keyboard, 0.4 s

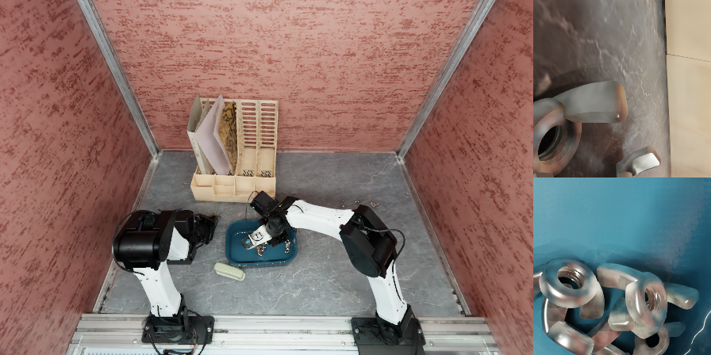R 11 864 426, -19 97 16, -50 -23 84, 20. L -192 879 505, 37 51 78, 21 -86 46, 8. Camera 896, 0 78 63, 100 0 0

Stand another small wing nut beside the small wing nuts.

R> d1 s1 x10 L> r1 x4
